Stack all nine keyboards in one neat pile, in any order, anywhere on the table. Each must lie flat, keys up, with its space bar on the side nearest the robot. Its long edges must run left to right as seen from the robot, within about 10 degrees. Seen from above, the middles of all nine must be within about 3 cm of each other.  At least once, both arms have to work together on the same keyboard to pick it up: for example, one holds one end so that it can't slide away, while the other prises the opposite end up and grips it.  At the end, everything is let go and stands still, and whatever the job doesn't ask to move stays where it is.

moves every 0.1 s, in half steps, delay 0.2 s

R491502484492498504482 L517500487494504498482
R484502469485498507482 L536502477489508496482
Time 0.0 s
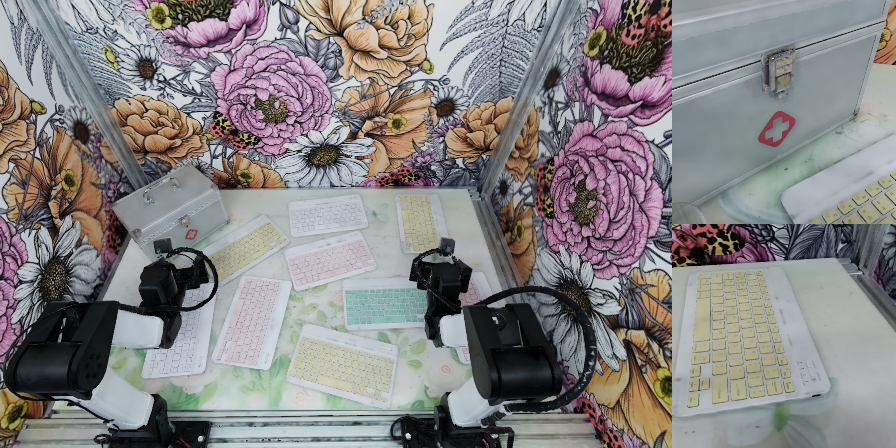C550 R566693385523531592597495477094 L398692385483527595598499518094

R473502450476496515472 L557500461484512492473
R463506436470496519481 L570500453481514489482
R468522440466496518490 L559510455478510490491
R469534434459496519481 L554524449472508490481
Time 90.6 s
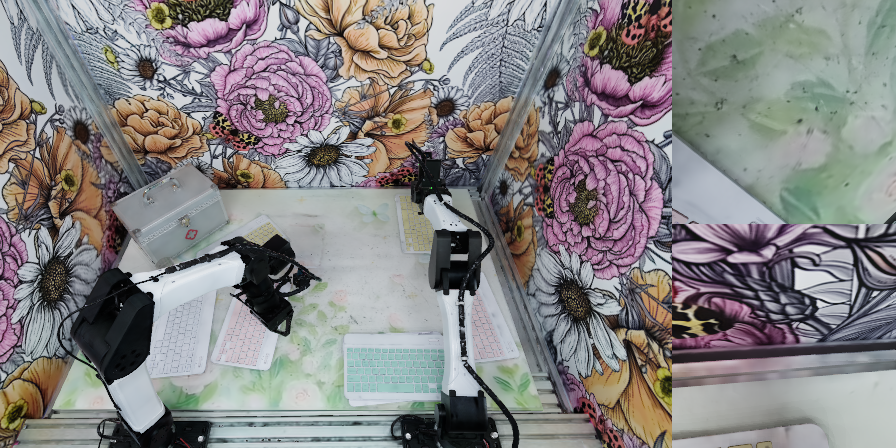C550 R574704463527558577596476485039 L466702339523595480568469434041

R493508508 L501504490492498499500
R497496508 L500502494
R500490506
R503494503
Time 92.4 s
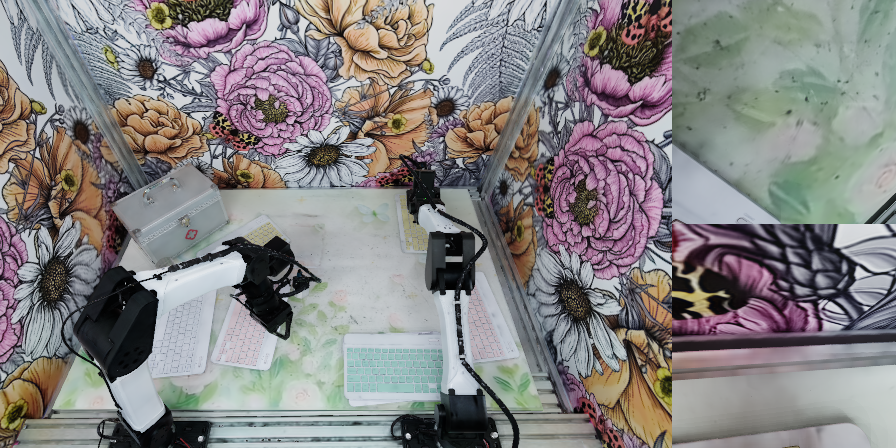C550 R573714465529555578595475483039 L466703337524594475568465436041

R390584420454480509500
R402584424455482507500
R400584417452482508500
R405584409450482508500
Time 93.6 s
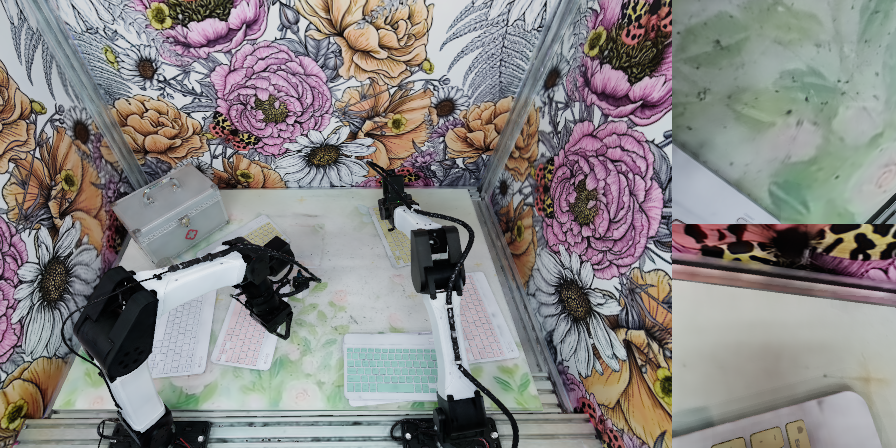C550 R547714452519566573596473498039 L466703337524594475568465436041

R411578387447470505500
R421576395450474503500
R421574395453472502500
R425576390451470501500
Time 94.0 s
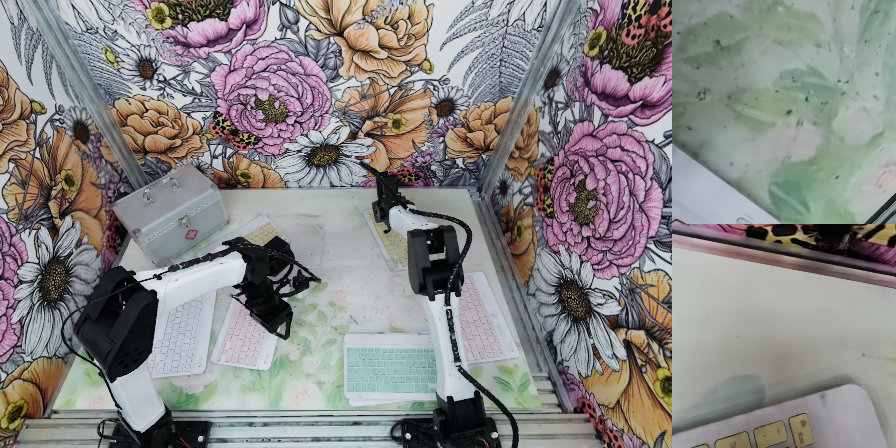C550 R540714448515570570596474505039 L466703337524594475568465436041

R421578376447468500500
R434576389451472500500
R434574383448470498500
R435574379446470496500
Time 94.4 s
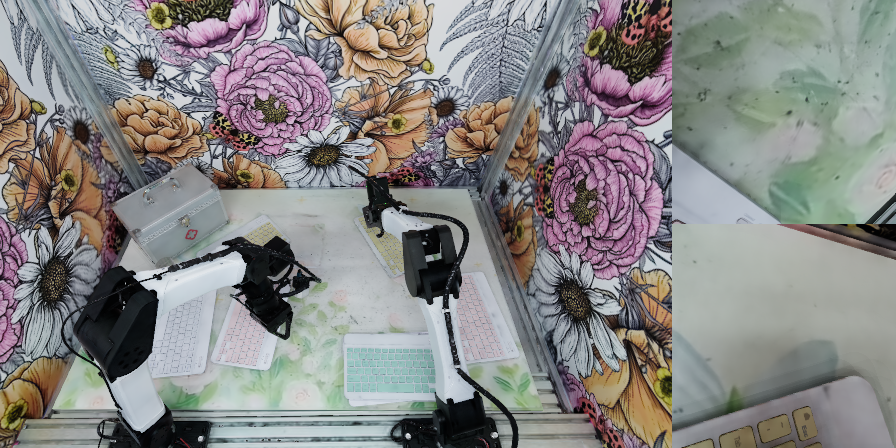C550 R532714442510573567595474515039 L466703337524594475568465436041

R448574386448474496500
R444574378448472496500
R443572369448470496500
R454572379451474495500
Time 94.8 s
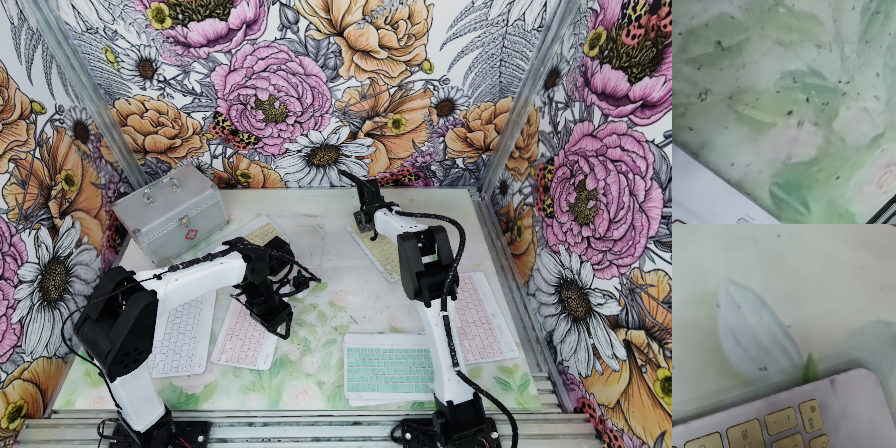C550 R525714437506577564593473524039 L466703337524594475568465436041

R450572372449474494500
R450570365446472491500
R460570373447476494500
R458568368450474493500
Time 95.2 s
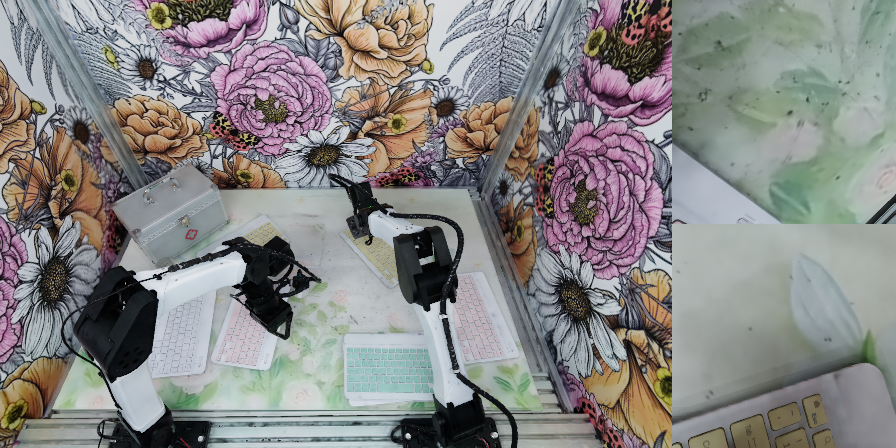C550 R519714431503580560591473532039 L466703337524594475568465436041

R457566364451472493500
R468566376453476494500
R463564372456472493500
R462562369458470493500
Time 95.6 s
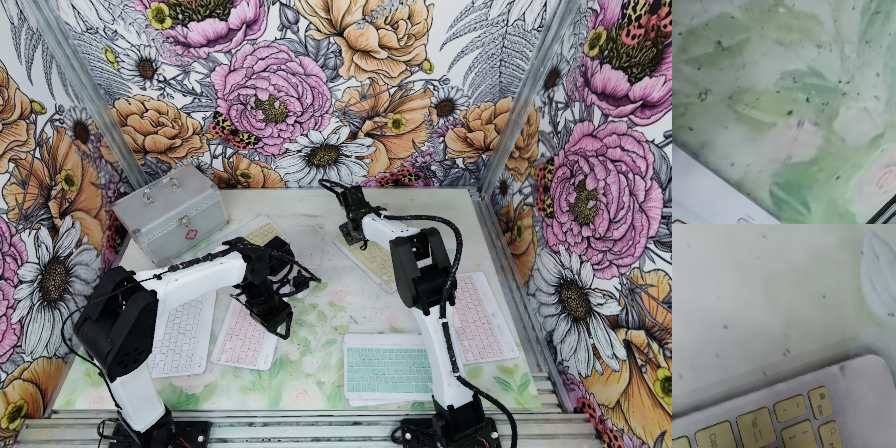C550 R513714423499583556587473541039 L466703337524594475568465436041

R458562357460466494500
R467562373460470494500
R469560374462470495500
R472560371463470495500
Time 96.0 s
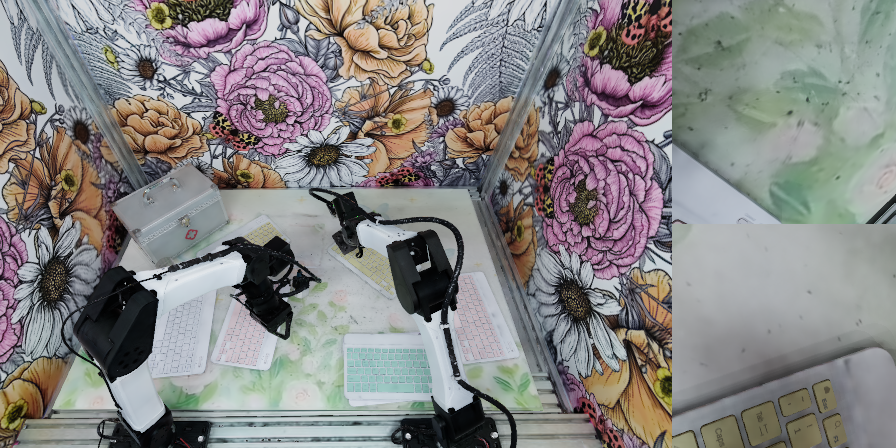C550 R507714415495584554582473550039 L466703337524594475568465436041

R469560355463466495500
R476560370462470495500
R478560371462470493500
R483560369464470494500
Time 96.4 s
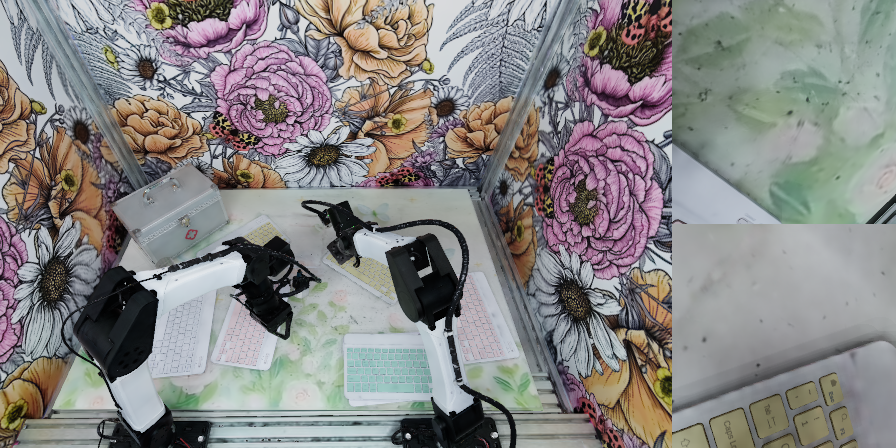C550 R503714407490584553577473558039 L466703337524594475568465436041

R481560351462466493500
R487560366463470491500
R492560369463472491500
R499560372463474491500
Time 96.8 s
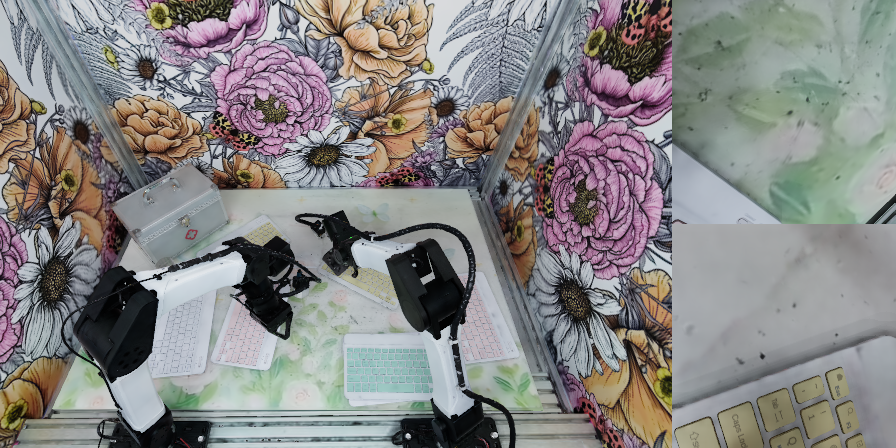C550 R499714398485585551570472566039 L466703337524594475568465436041

R502560365461474490500
R506558377464478489500
R511556393466482488500
R512538430476490491500
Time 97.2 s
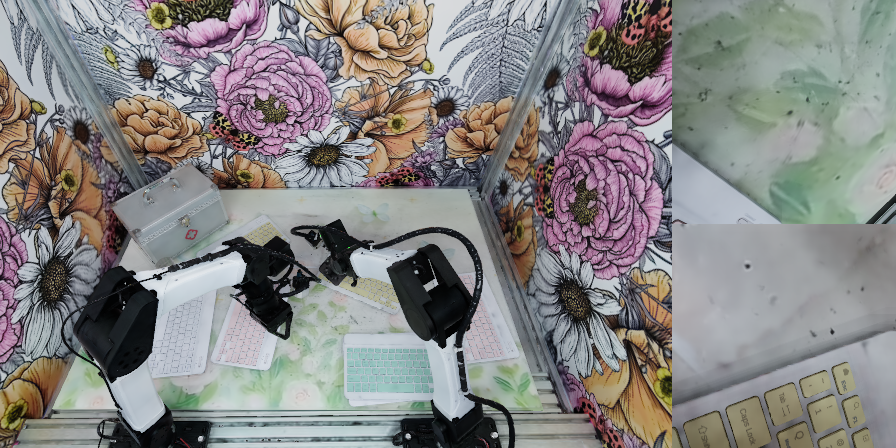C550 R496714391481585550565472571039 L466703337524594475568465436041

R511520457485494495500
R507488462488494498500
R503456467489494500500
R504458465489494500500
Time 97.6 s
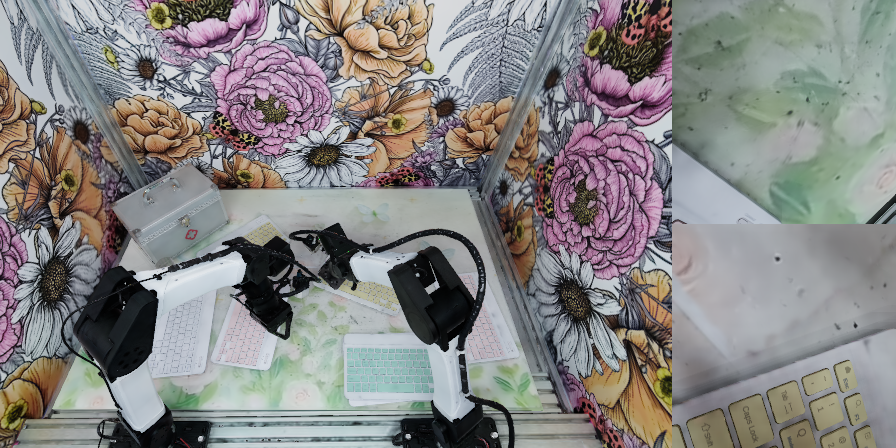C550 R496714390481585550564472572039 L466703337524594475568465436041

R499460474493496502500
R496466482495496502500
R496476482495496502500
R495478483495496502500
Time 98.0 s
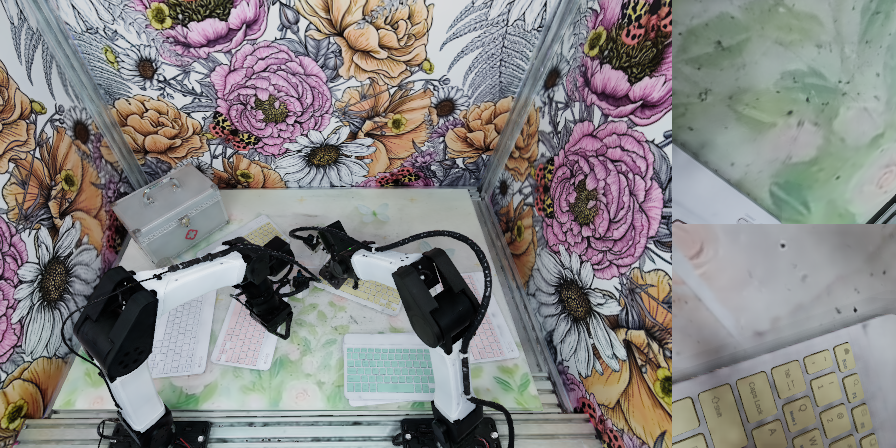C550 R497712388482586547563473573039 L466703337524594475568465436041

R495478483497496503500
R494478487
R494482494
R497492497
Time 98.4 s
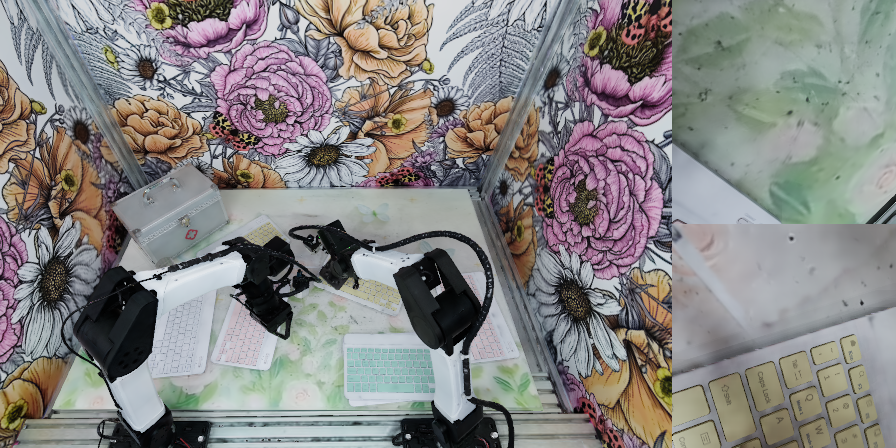C550 R497710386481587545562475574039 L466703337524594475568465436041

hold
R501504498
hold
hold
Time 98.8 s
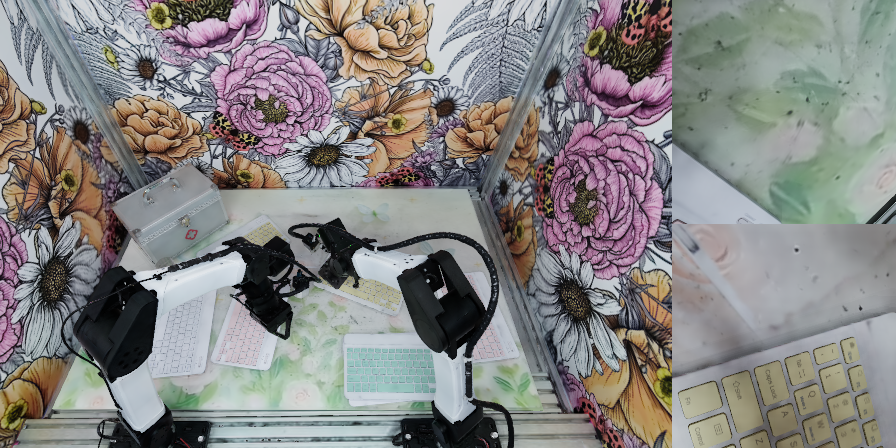C550 R496709386480587545562476575039 L466703337524594475568465436041

R511500498495508502500 L505496515503498499500
R524496494491516507500 L513494530506494496500
R540492489483528511500 L520492550511488493500
R552486485479540516500 L528490570514482490500
R566488483477546517500 L534494578515480488500
R568494477474550518500 L534500582512480490500
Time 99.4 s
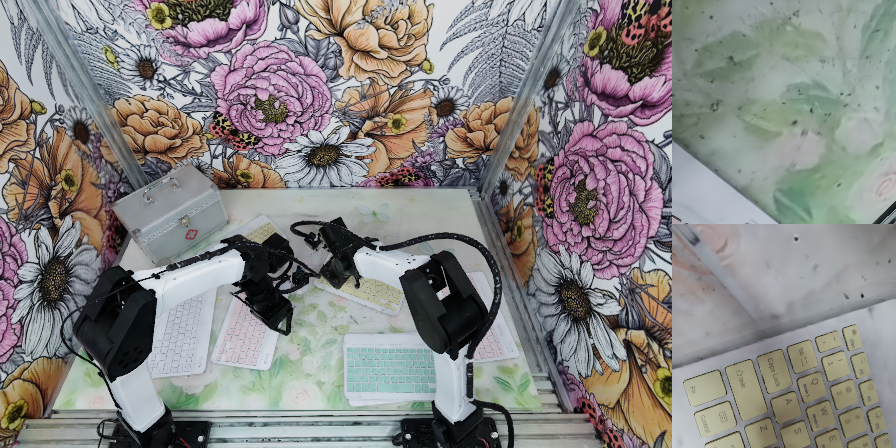C550 R499707385480588542568481571039 L467701342528594480570466437041

R568502471470550519500 L535508580510480491500
R567510467468548518500 L535512580510480491500
R568514465466548518500 L537510581512478490500
R566514464466548518500 L539510582513478488500
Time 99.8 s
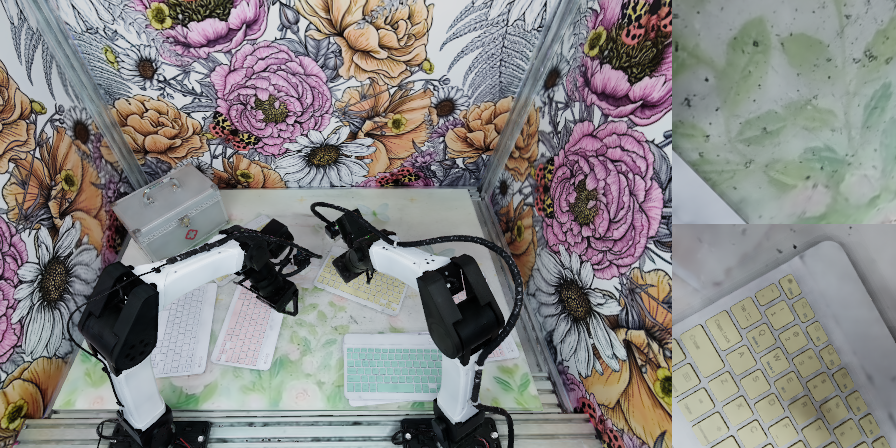C550 R508703384481590538584495554039 L471700353534593490574466442041

R565512462466548518500 L538510584513478488500
R565512462468548518500 L539512588513478488500
R565512462468548518500 L538512590513478488500
R563514461468548518500 L538514590515478488500
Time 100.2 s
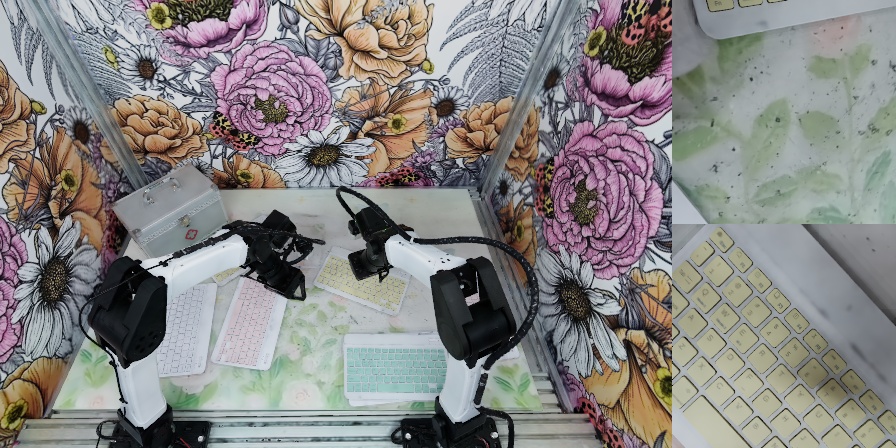C550 R518703381480593531594509534039 L475699363540592499578466447041

R562514463466548518500 L538514590515478488500
R561516460466548518500 L538516590515478488500
R559518460466548518500 L537518592515478488500
R558518461467548520500 L535520593515478486500
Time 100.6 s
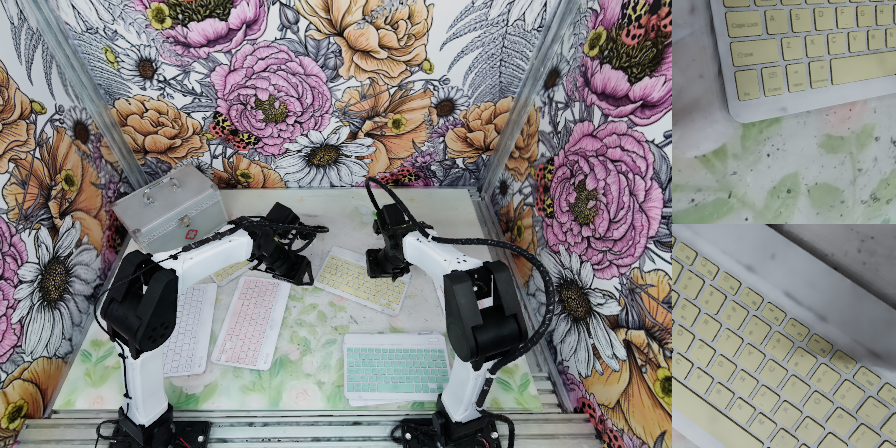C550 R527702379478594524597520511039 L480700374545589509581464453041

R554518462468544518500 L534520589515478488500
R547520464471540517500 L532520582515480488500
R536520464474534514500 L529518572514482490500
R522518468480524510500 L523516555511488493500
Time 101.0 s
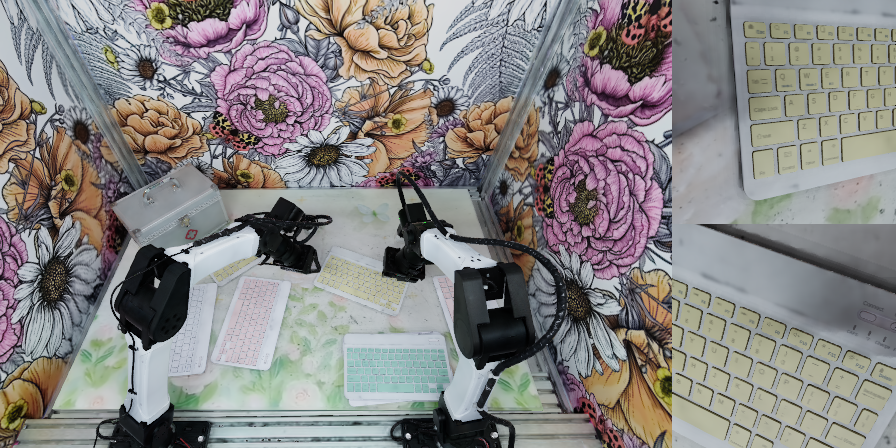C550 R536703377475595519595528487039 L484702384548586519583463459041

R519518471482520508500 L520516550511490493500
R518518474482518508500 L519516547510490495500
R520518475483518507500 L517518547508490494500
R521520476483518507500 L516520544508492494500
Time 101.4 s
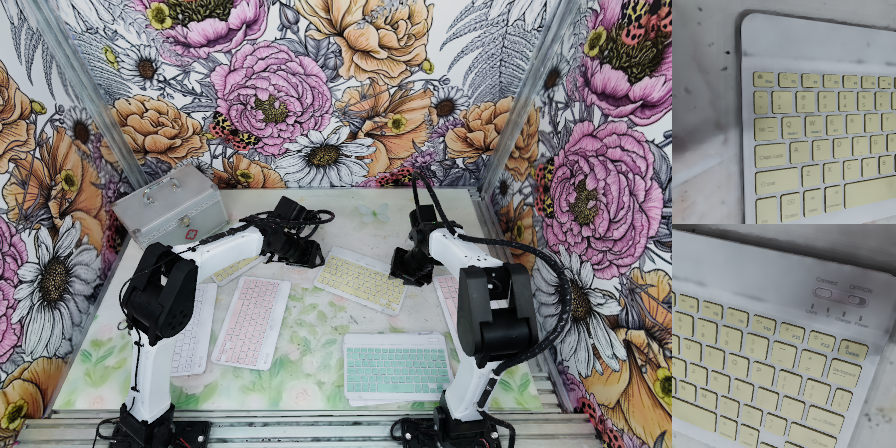C550 R539704375472595516592531476039 L486702388549584524584462462041

R520520475483516507500 L517520542508492494500
R520522475483516507500 L517520542508492496500
R518524474483516507500 L517520542508492496500
R513524475485512505500 L514518537506494496500
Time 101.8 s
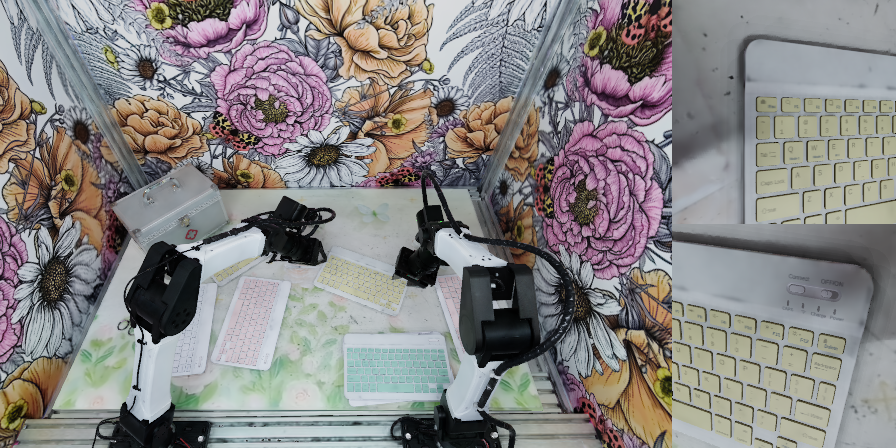C550 R542704374470594515589533470039 L487703391550582527584461463041

R509524476486510503500 L513516530505496498500
R506522477487508502500 L510514525505498498500
R505520480489506502500 L510514525
R505520480489506500500 L509516522
